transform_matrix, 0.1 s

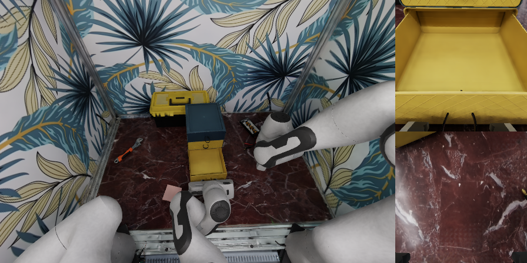R 379 -252 121, 0 -1 -100, 96 -29 0, 78. L 283 -5 52, 68 5 -73, 7 -100 0, 47. Camera -67 64 872, 63 -2 -78, -1 -100 1
right matrix: 0.286 0.958 -0.002 0.379 0.958 -0.286 -0.008 -0.252 -0.008 0.001 -1.000 0.121; gripper: 0.078
left matrix: 0.730 0.072 0.680 0.283 0.053 -0.997 0.049 -0.005 0.681 0.001 -0.732 0.052; gripper: 0.047

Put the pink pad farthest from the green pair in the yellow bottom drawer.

right matrix: 0.286 0.958 -0.001 0.380 0.958 -0.286 -0.008 -0.252 -0.008 0.001 -1.000 0.121
left matrix: 0.788 0.045 0.614 0.251 0.037 -0.999 0.025 0.012 0.614 0.003 -0.789 0.084; gripper: 0.051
